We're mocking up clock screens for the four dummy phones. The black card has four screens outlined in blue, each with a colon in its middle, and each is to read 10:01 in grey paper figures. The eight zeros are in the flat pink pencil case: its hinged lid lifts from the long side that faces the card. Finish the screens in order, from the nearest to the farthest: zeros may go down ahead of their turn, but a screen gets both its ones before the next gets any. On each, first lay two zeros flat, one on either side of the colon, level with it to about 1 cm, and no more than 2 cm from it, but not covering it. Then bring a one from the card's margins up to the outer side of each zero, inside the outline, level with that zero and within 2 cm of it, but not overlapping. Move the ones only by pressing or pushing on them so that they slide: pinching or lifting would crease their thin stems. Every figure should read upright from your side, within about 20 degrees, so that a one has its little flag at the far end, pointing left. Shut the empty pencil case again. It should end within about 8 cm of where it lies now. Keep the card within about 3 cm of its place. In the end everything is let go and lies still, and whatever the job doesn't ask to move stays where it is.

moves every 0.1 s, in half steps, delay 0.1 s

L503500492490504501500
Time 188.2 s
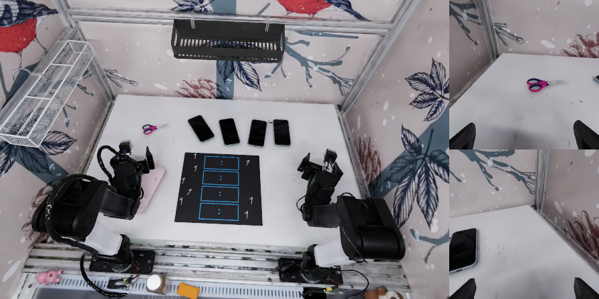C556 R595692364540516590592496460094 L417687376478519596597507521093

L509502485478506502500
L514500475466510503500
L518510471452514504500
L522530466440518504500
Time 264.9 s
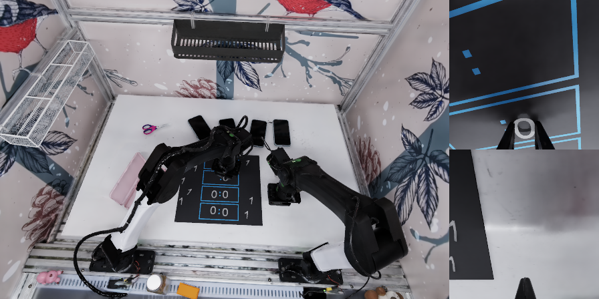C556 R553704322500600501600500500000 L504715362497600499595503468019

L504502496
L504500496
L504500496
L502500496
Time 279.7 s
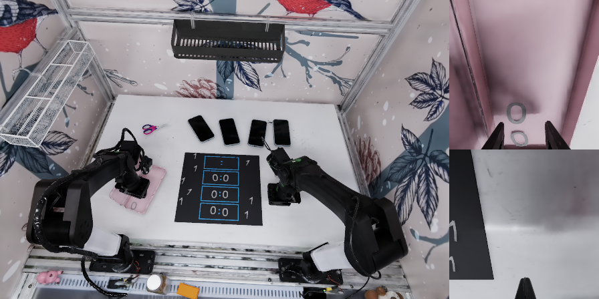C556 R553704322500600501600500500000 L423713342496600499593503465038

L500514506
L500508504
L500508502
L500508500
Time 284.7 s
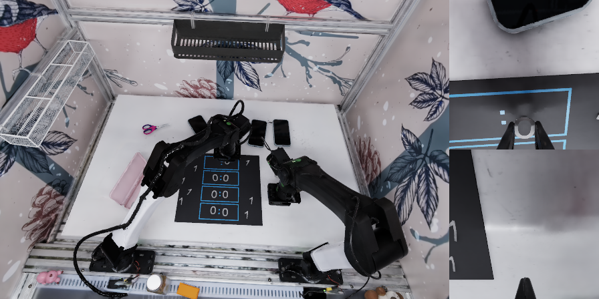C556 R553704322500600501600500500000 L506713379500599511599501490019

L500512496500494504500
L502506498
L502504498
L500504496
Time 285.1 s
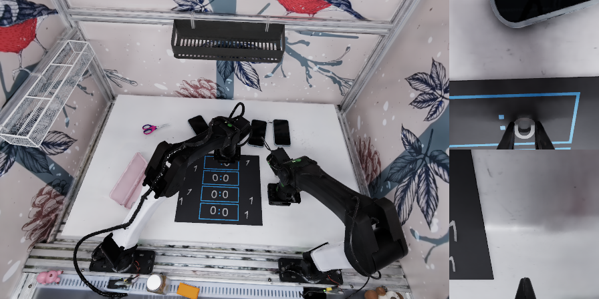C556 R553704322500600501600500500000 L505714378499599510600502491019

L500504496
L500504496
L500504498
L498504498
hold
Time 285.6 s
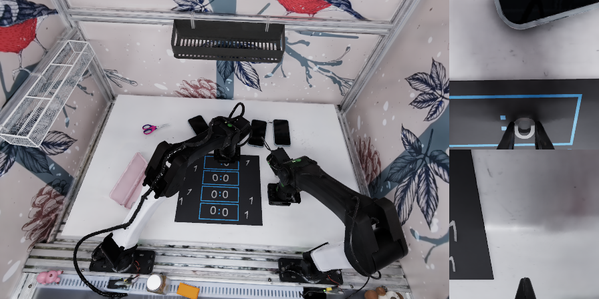C556 R553704322500600501600500500000 L505715379498599511600503493019

hold
hold
hold
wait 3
L502498500500500500508
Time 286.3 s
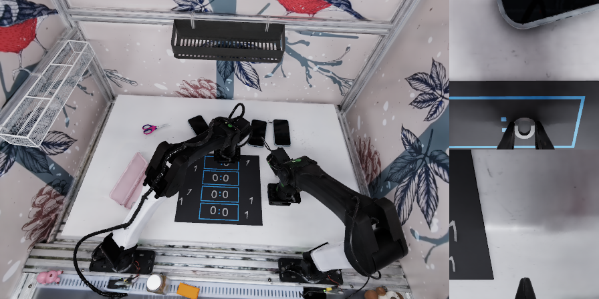C556 R553704322500600501600500500000 L505715379497599511600503494019

L502498500500500500508
L502498500500500500506
hold
hold
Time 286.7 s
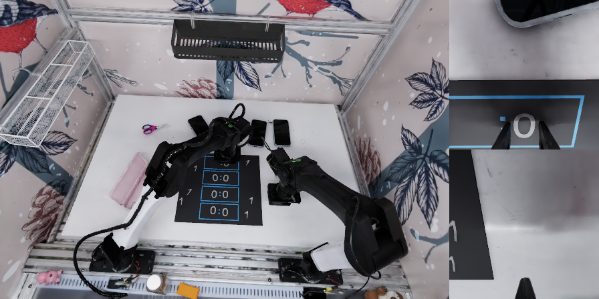C556 R553704322500600501600500500000 L505715378497599511600504493027

hold
L500466502
L496434500
L458430479500504498508
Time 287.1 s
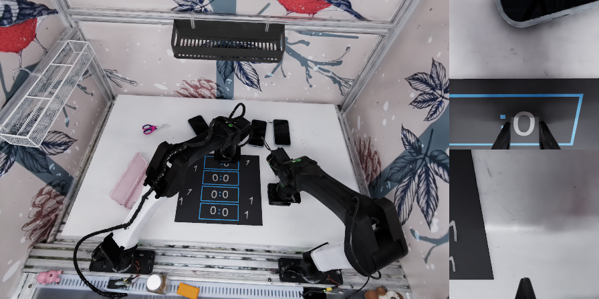C556 R553704322500600501600500500000 L505713379497599511600504493027

L416442454496508500508
L379460433494512500505
L380452447501514492500
L387458460505516486500
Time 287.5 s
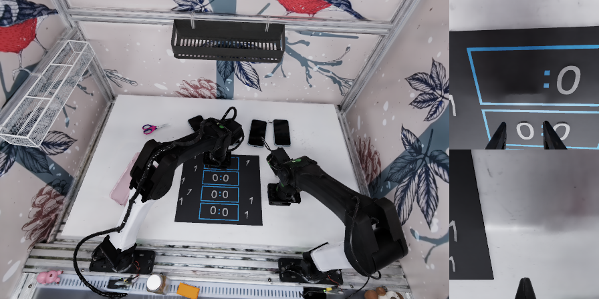C556 R553704322500600501600500500000 L488709366491600504599509490035

L393468460505518486500
L396478454503520486500
L392484448503520488500
L390484446503522488500
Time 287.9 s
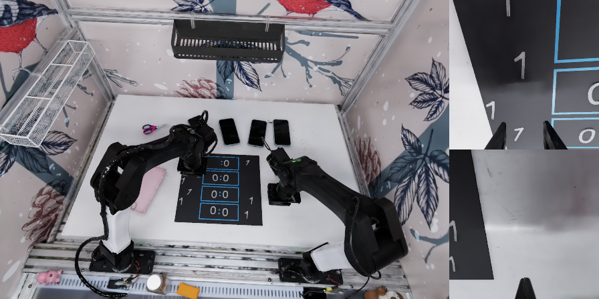C556 R553704322500600501600500500000 L468707357492600502599508485035

L390484446503522490500
L390486446501522490500
L389490442501524490500
L385492438499524492500
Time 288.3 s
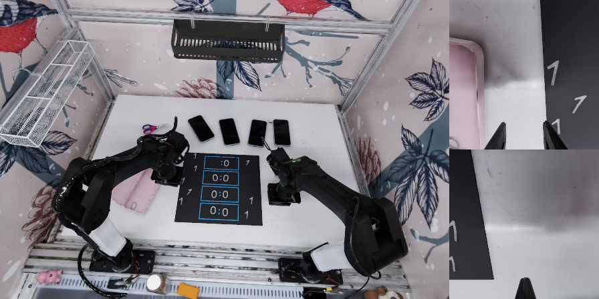C556 R553704322500600501600500500000 L450706348493600501598507480035

L387494434497526492500
L389496434497528492500
L388502428496528494500
L417518438496528494500
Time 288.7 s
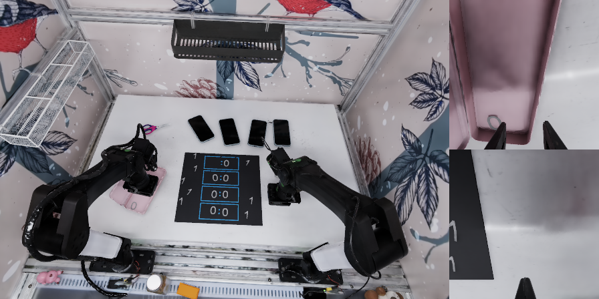C556 R553704322500600501600500500000 L426706338494600500597506475035

L446530454498526494500
L480526473500524494500
L497514490504518494500
L504504504508512493500
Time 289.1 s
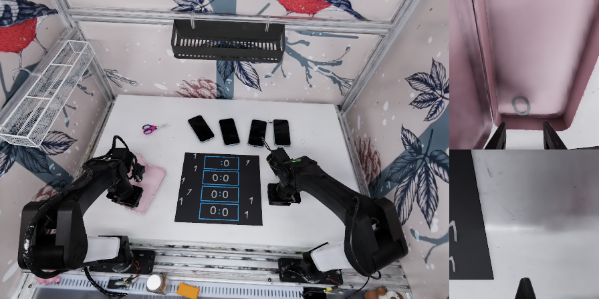C556 R553704322500600501600500500000 L419710332494600496594505467035

L506502504506508494500
L506502500506504494500
L506502498504504494500
L506500498504502494500
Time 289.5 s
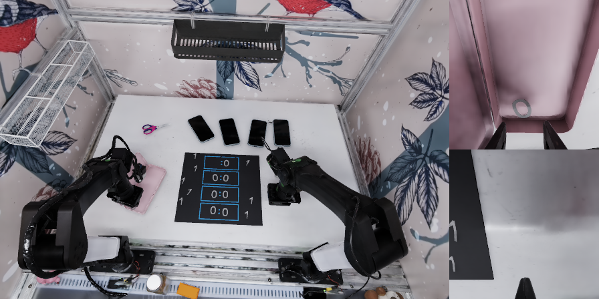C556 R553704322500600501600500500000 L419710332494600497594504465035

L504498500
hold
hold
hold
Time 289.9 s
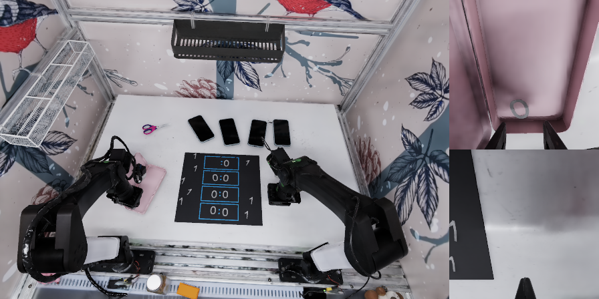C556 R553704322500600501600500500000 L420710332497600499593503464035

hold
hold
L500514500
L500526498
L500530498
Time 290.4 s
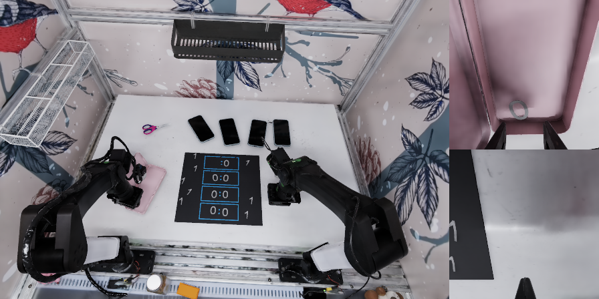C556 R553704322500600501600500500000 L420711332497600499593503464035

L500530502
L500520506
L500512506
L500506506
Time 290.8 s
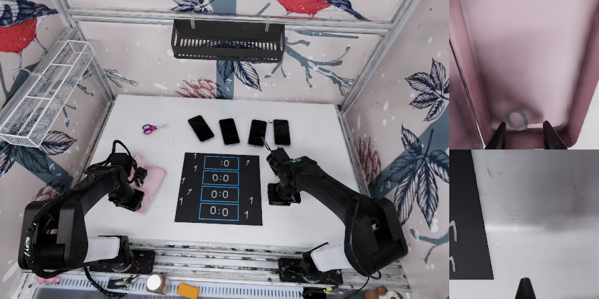C556 R553704322500600501600500500000 L420714332497600499593503464035

L500504502
hold
hold
L500508500
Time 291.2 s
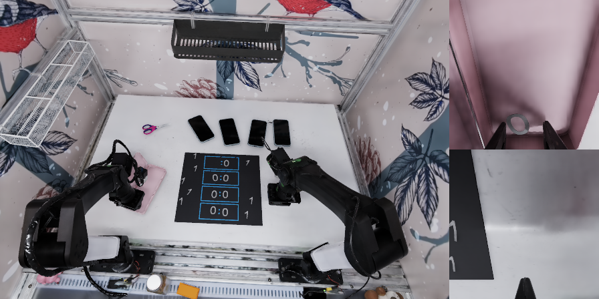C556 R553704322500600501600500500000 L420715332497600499593503464035

L500514500
L500514498
L500510498
L500510496500500500481
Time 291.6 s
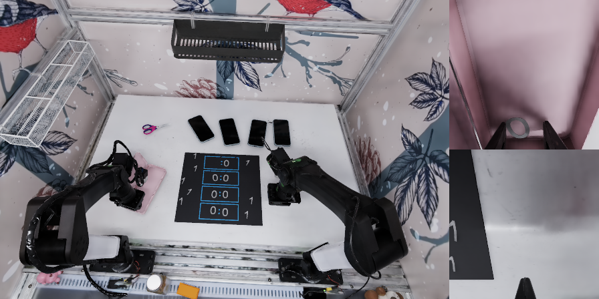C556 R553704322500600501600500500000 L420716332497600499593503464035

L500510494500500500481
L500510494498500500489
L499510492
L499510492
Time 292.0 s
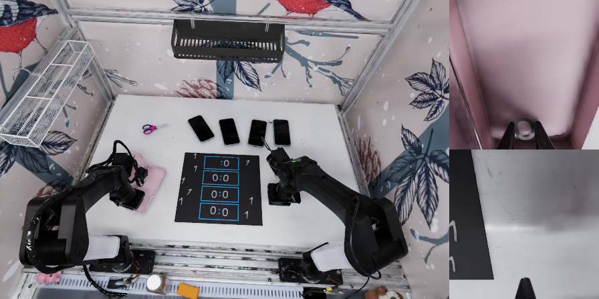C556 R553704322500600501600500500000 L420716332497600499593503464019

L499510492
L499510492498500500507
L499510492
L499510492
L499510492
L499510492
L499510492
L499510492
L499510492
L500490496
L502472500
L500446500
L500422504
L513410511
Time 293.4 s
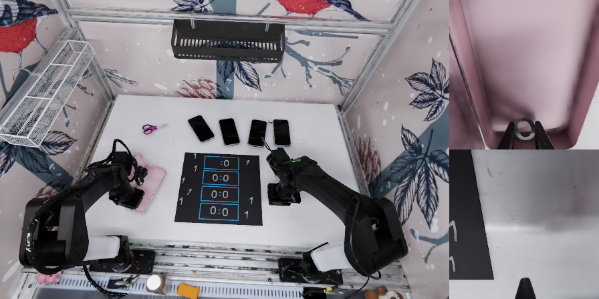C556 R553704322500600501600500500000 L420713333497600499593502464019

L527412512
L564446527494496500500
L595476543494492500500
L614500556494486502500
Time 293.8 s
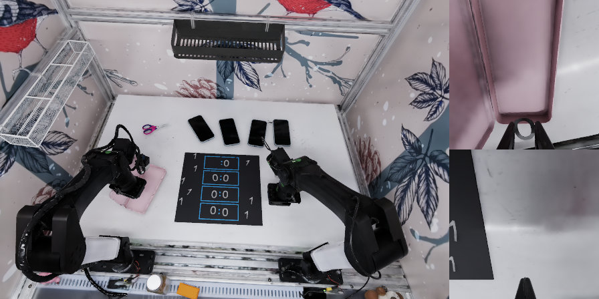C556 R553704322500600501600500500000 L429701339497600500592503461019

L617506567496480502500
L618502581504476502500
L619500589508476499500
L621502587508478499500
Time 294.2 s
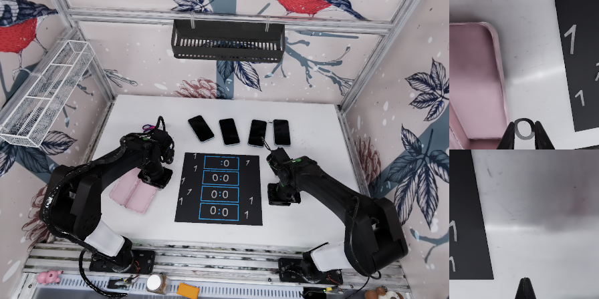C556 R553704322500600501600500500000 L449704350496600497593502464019

L621502585506480500500
L623504583504480500500
L620504577502480502500
L618506571500482502500
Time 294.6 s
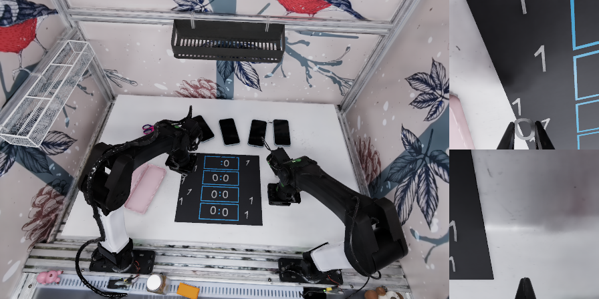C556 R553704322500600501600500500000 L470706365498600500595502470019

L615506566498484504500
L607510560496484504500
L600514553494486506500
L564530529492488507500
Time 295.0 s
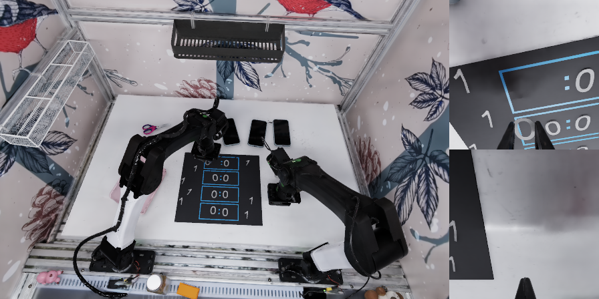C556 R553704322500600501600500500000 L491708379500600502597500475019

L531544506493490509500
L499542484491492511500
L495530488495494508500
L497518492496496504500
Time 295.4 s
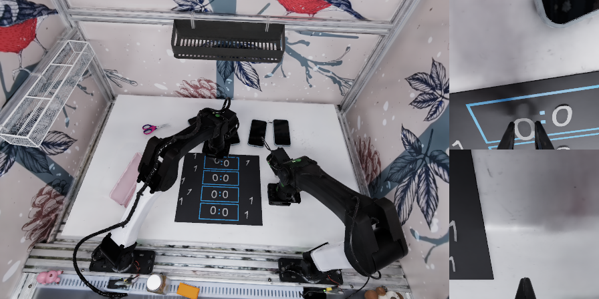C556 R553704322500600501600500500000 L495713381499600500598501478019

L497516492
L497514492
L498514494
L498512496
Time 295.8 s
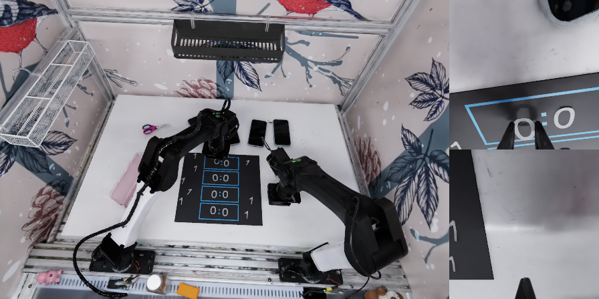C556 R553704322500600501600500500000 L495714380498600499598501479019

L498512496
L498510496
L500508496
L500504496
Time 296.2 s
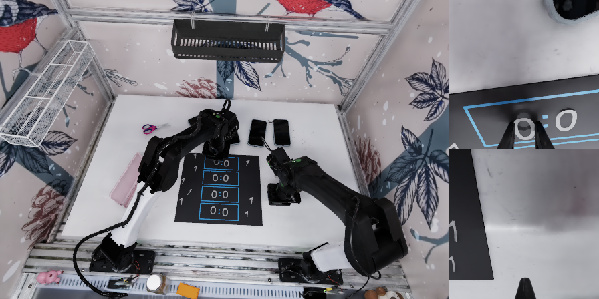C556 R553704322500600501600500500000 L495715380498600498598502479019

hold
hold
hold
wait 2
L498500500500500502514
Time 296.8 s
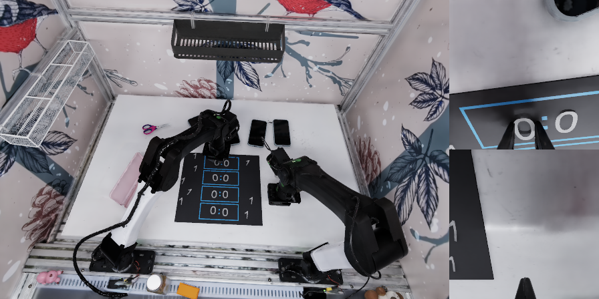C556 R553704322500600501600500500000 L495715380498600498598502479019

L498500500500500502508
hold
hold
hold
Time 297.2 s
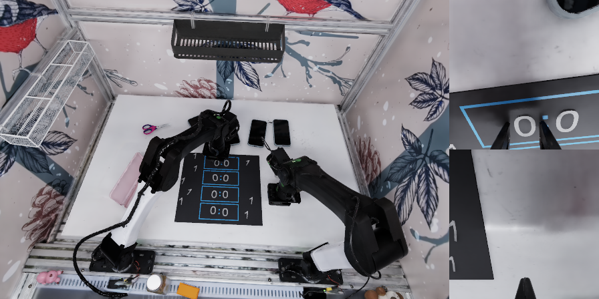C556 R553704322500600501600500500000 L495715379497600498598502479027

hold
hold
L500466500
L498432500
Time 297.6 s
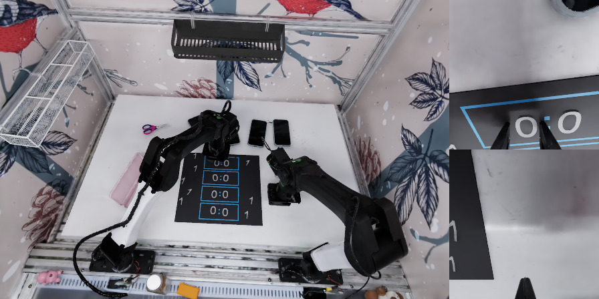C556 R553704322500600501600500500000 L494715379496600497598503479027

L461414485502504498511
L421414466500506500511
L382422445500510500506
L370414458508510493500
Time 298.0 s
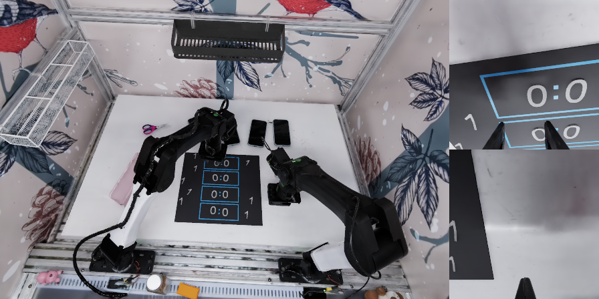C556 R553704322500600501600500500000 L488709373493600493597505478037

L369416470513512489500
L376428473513514489500
L379440469511516491500
L379446463510518493500
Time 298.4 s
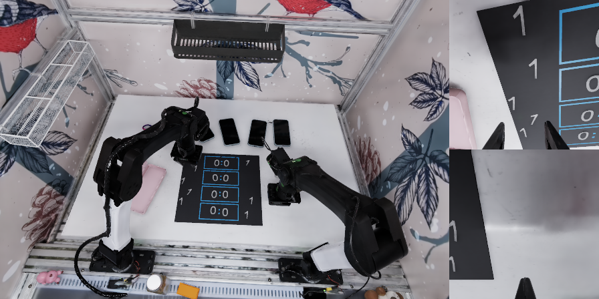C556 R553704322500600501600500500000 L463697364494600494597504476037

L376446457510520493500
L374444455510520493500
L370446454510520495500
L370452452508520495500
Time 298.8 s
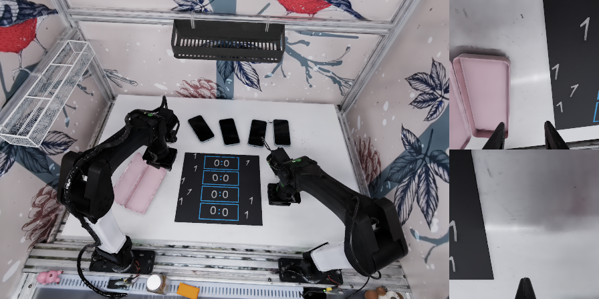C556 R553704322500600501600500500000 L442690357496600496596503473037

L365468464504520498500
L360480478502520498500
L379496497502520498500
L400506505502520498500
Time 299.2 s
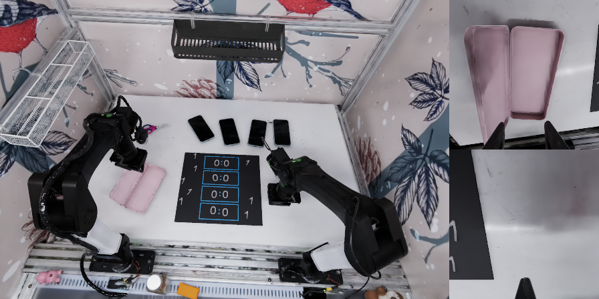C556 R553704322500600501600500500000 L422687354496600497596503472037

L448506506504520498500
L479504508504518498500
L496498506506514498500
L498496506506510498500
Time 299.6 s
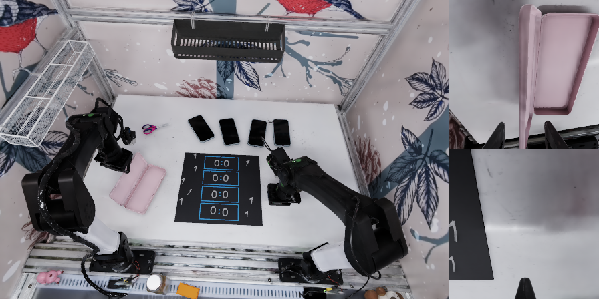C556 R553704322500600501600500500000 L412688354495600496594503466037

L498496506506506498500
L498496506506504498500
L500496504506502498500
L500496502
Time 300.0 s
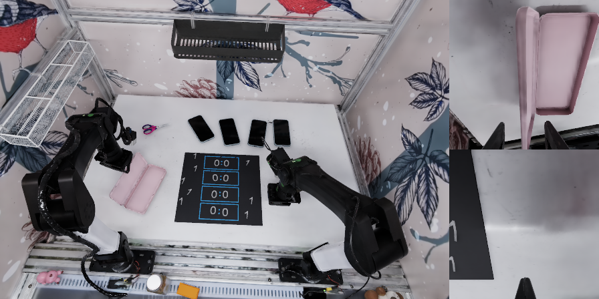C556 R553704322500600501600500500000 L412688355495600497593503464037

hold
L502496498
L504496498
L502496498
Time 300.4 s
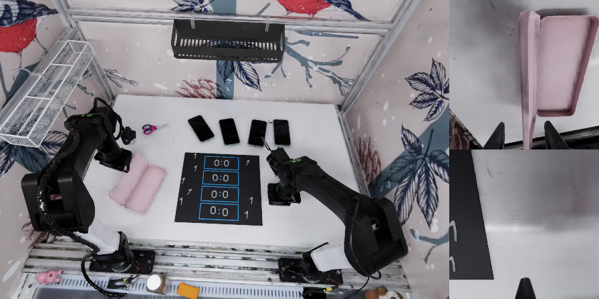C556 R553704322500600501600500500000 L412688355496600498593503464037

hold
hold
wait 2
L500518498
L500534498
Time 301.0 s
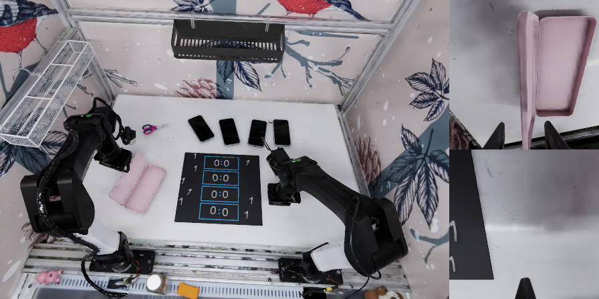C556 R553704322500600501600500500000 L412688355496600499593503464037

L500546498
L498546504502498502500
L513530507
L526514504
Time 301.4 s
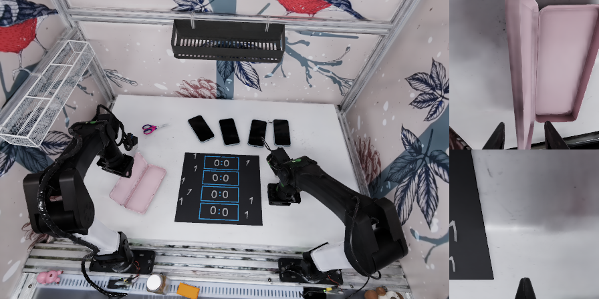C556 R553704322500600501600500500000 L412695353497600497593502464037

L540506501507498510500
L550504494507498518500
L547510490510496527500
L539514491513492533500
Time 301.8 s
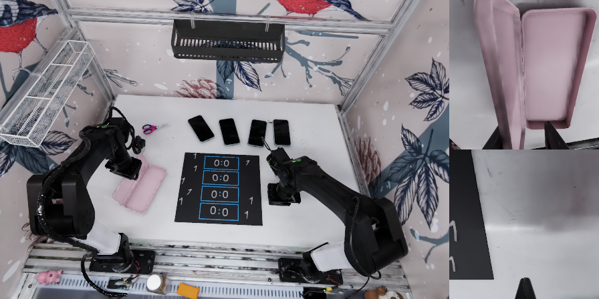C556 R553704322500600501600500500000 L421696351492600500592507461037

L530520494515490539500
L524520496517488543500
L518520501519488545500
L514520503521488545500
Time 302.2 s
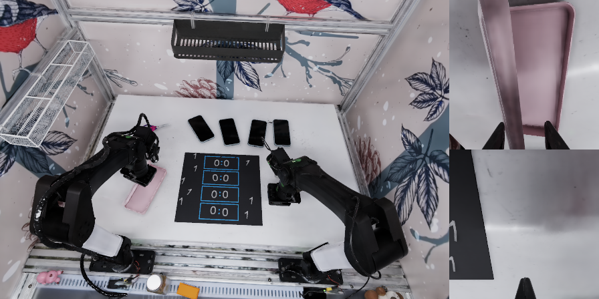C556 R553704322500600501600500500000 L428700348476597505588524460037

L508522505521488543500
L504528506519488543500
L500530506517488537500
L498528506517490533500
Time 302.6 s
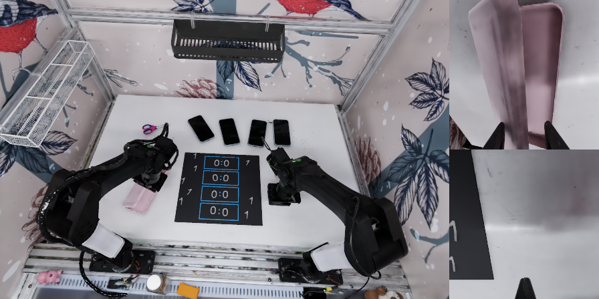C556 R553704322500600501600500500000 L432704347460591511583541463037

L508518503514490525500
L522512500511492517500
L518506501509494513500
L506500506507494510500
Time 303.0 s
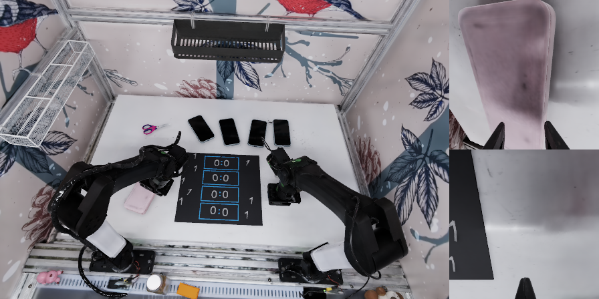C556 R553704322500600501600500500000 L436707346454588513581548466037

L497496508507494510500
L495494510505496510500
L497494510505498510500
L495494510505498510500
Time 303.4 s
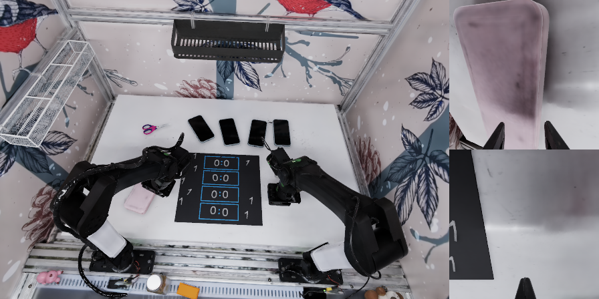C556 R553704322500600501600500500000 L436707346453587513582549469037

L496496506503500508500
L498498502500500506500
hold
hold
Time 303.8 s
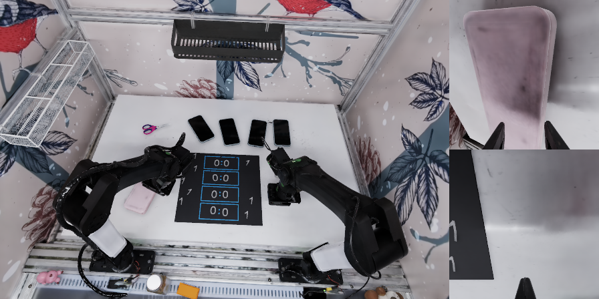C556 R553704322500600501600500500000 L435706347450585514580552470037

hold
hold
hold
hold
R469502490503506508500 L525486488500502496527
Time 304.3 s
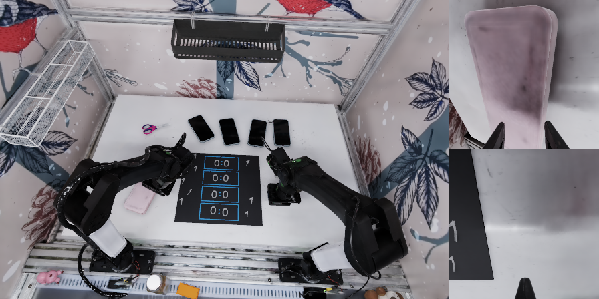C556 R553704322500600501600500500000 L435706347450585514580552470037

R438506481503510514500 L553472478500504494527
R397512468506516524500 L573474462500510478513
R373514461508524529500 L576484448499512464500
R386528476508526527500 L569494437497514454500
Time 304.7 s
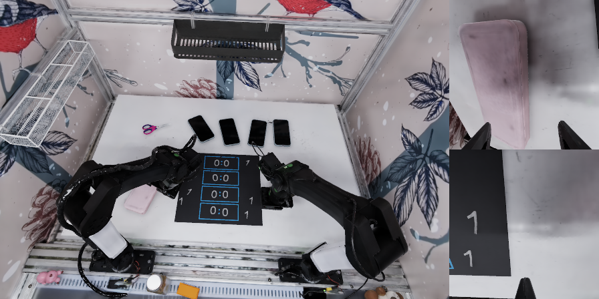C556 R541706317494600502600506499000 L445703344456588519580548465064

R405540495508524521500 L573500434496516450500
R445532510505522516500 L580508438496518446500
R469522512503516508500 L586512439496520446500
R485508509502510506500 L588512441498520444500
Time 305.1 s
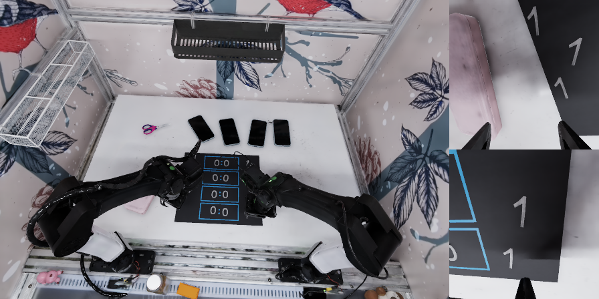C556 R530710315486599504599515491000 L455702334478595521584530455064

R490506505502506504500 L592510443498520442500
R494506502 L579526458498516450500
R496506500 L564544469497512458500
R498506498 L547538486498506470500
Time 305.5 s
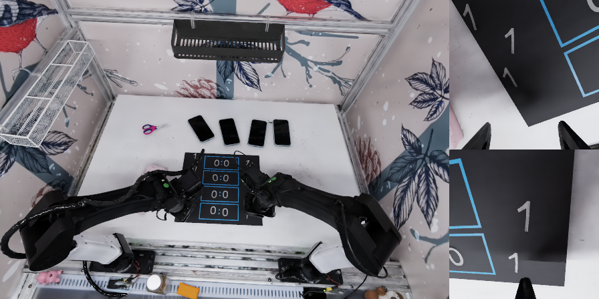C556 R529711316484599506598516489000 L464706326499598521584512447064

R500506498 L536520495500502478500
R500504498 L532504504501502482500
L522502500501502486500
L516504499499502490500
